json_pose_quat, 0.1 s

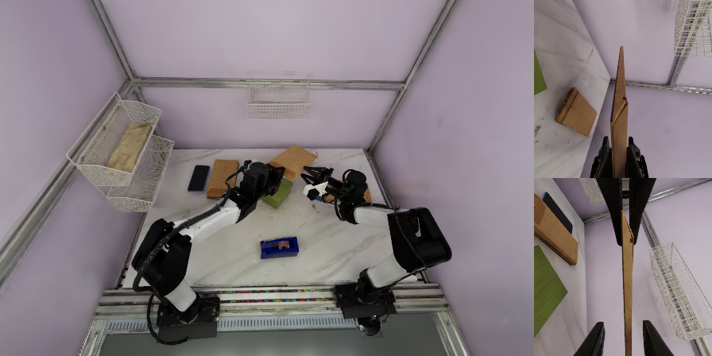R 394 -134 234, 64 77 1, 22 -19 96, 34. L 389 -39 258, 71 -64 -28, 20 -20 96, 6. Camera -115 77 875, 61 -8 -79, -9 -100 3
{"right": {"position": [0.394, -0.134, 0.234], "rotation": [0.139, 0.336, 0.620, 0.695], "gripper": 0.034}, "left": {"position": [0.389, -0.039, 0.258], "rotation": [0.545, 0.734, 0.322, 0.247], "gripper": 0.006}}

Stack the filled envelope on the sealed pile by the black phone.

{"right": {"position": [0.394, -0.134, 0.238], "rotation": [0.141, 0.333, 0.618, 0.698]}, "left": {"position": [0.391, -0.038, 0.260], "rotation": [0.547, 0.735, 0.317, 0.243], "gripper": 0.000}}
